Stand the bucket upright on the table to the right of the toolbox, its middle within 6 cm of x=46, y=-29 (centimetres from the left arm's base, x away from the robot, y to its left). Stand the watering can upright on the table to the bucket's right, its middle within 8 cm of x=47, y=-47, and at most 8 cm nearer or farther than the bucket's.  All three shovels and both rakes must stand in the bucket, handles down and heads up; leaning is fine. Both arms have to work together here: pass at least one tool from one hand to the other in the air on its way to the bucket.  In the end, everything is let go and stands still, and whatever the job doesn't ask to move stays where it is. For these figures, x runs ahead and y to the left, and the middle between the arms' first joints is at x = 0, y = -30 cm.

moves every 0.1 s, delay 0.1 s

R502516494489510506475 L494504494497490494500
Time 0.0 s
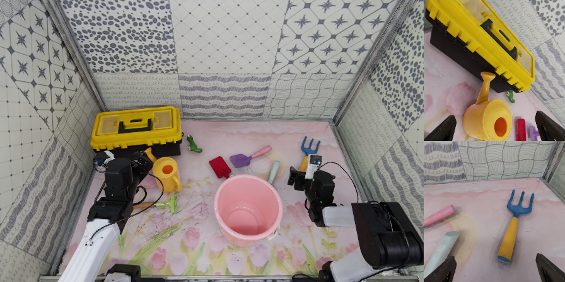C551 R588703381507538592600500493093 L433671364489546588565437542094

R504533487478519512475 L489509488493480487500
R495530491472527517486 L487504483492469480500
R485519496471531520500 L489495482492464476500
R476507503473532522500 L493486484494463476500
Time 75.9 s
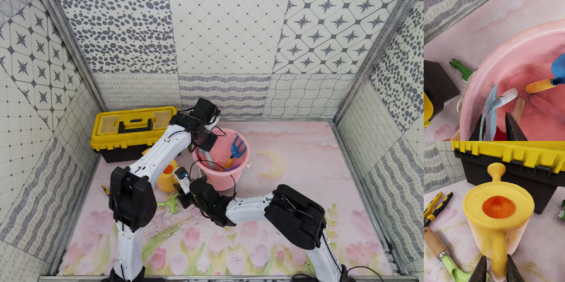C551 R464702363432536564568499573014 L491680395514587547586513451025

R500500500500500500486 L499497500
R500500500500500500486 L500497501
R500500500500500500486 L499497501
L495492492497499501500
L491487484495499503500
L488470479496498502500
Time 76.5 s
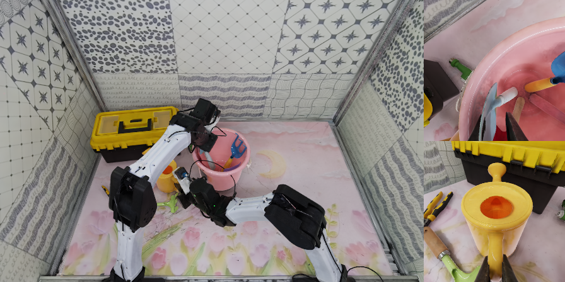C551 R464702363432536563568499573014 L490680393513588545586512451025

L485455479499496501500
L470451475502490499500
L457450469505486497500
R503498494500502499490 L440458456504482498500
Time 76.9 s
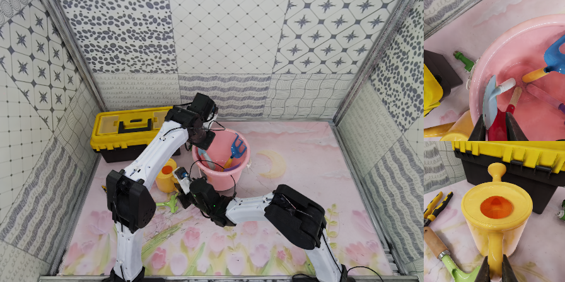C551 R464702363432536563568499573014 L486671388512589544588511454025

R506495488499503497490 L429465451503480500500
R509485475498504496490 L424475450502479501500
R512475461498504495490 L426482448500480502500
R517462455497503495490 L428485447499481502500
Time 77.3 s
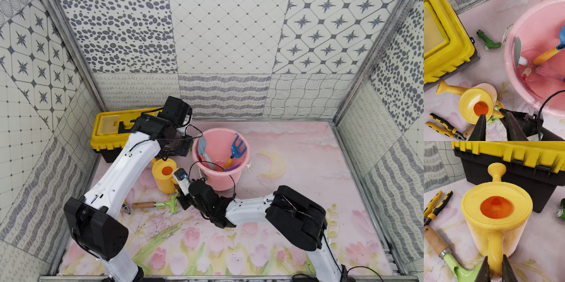C551 R465701359434540564569497573014 L464662372504588548595511471025

R521452459498503496490 L429485447498481502500
R531441473499505498490 L431484447499482501500
R540437482499506498490 L432486446498483501500
R545438486499507498490 L438487450499484501500
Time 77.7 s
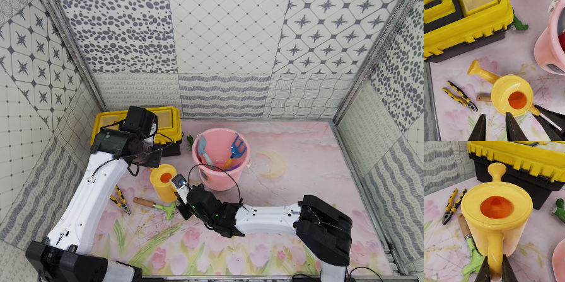C551 R470685347435543563568495573014 L442657358494588548599511491025

R546439485499507498490 L444488454499486501500
R546440485499508498490 L458491466500489501500
R544438486499508498490 L469493476500492501500
R545432490500510501490 L486497486500497501500
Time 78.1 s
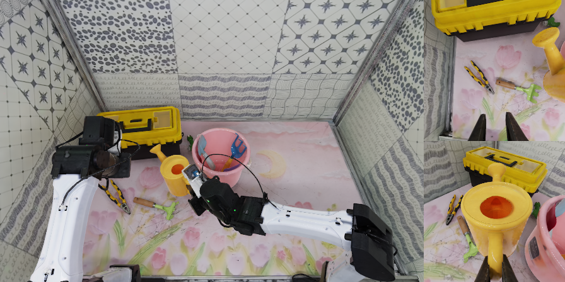C551 R482667344440545566571493570014 L425652347485587548599512509025

R549429493502513503490 L494499491
R557438498503518505490 L499499493
R564447502503523505490 L499499493
R572462507503528505490 L499498493
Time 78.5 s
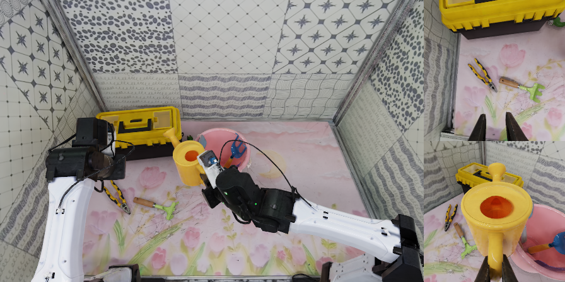C551 R495648343447541574580494560014 L424653347485587547599512509025

R578470511503532505490 L499498493
R584479513503534505490 L498498494
R588485514503536504490 L499499495
R589491515503537503490 L499501498
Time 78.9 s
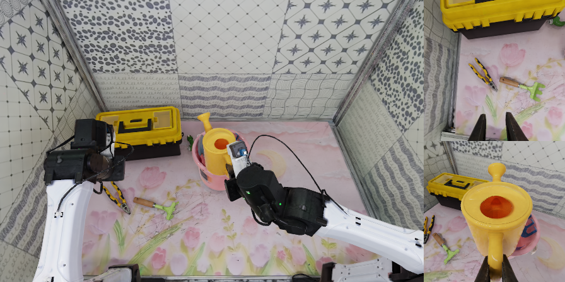C551 R516640346468538587593495536014 L424652345485586548599512509025

R587495514502536502490
R579498515503534503490
R572498516504531505490
R556504519505526507490
